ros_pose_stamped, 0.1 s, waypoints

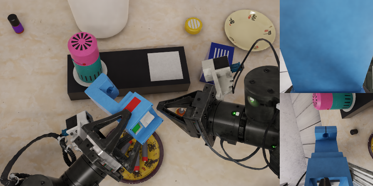R 196 -57 263, 37 83 -41, -18 -37 -91, 0. L 169 2 237, 70 -69 16, 16 38 91, 64. Camera 3 -2 745, 41 -2 -91, -1 -100 2
right_pose: {position: {x: 0.1956, y: -0.0567, z: 0.2629}, orientation: {x: -0.821, y: 0.180, z: -0.110, w: 0.530}}
right_gripper: {position: 0.0000}
left_pose: {position: {x: 0.1695, y: 0.0025, z: 0.2366}, orientation: {x: 0.538, y: 0.362, z: 0.151, w: 0.746}}
left_gripper: {position: 0.0641}

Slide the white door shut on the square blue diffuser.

right_pose: {position: {x: 0.1946, y: -0.0536, z: 0.2551}, orientation: {x: -0.820, y: 0.176, z: -0.108, w: 0.533}}
left_pose: {position: {x: 0.1700, y: 0.0025, z: 0.2368}, orientation: {x: 0.540, y: 0.360, z: 0.149, w: 0.746}}
left_gripper: {position: 0.0234}
